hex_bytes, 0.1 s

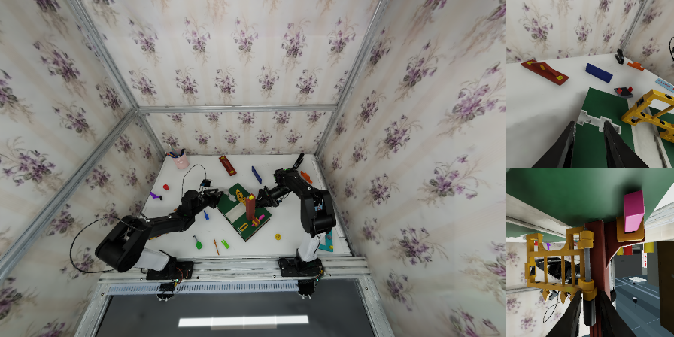R 19 723 380, -84 45 -31, 34 -3 -94, 20. L -183 751 471, 58 30 76, 81 -19 -55, 33. Camera 883, 0 76 65, 100 0 0

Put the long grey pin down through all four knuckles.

7F78057B480A8137BCA3281F75F7FC8687C774A9B8
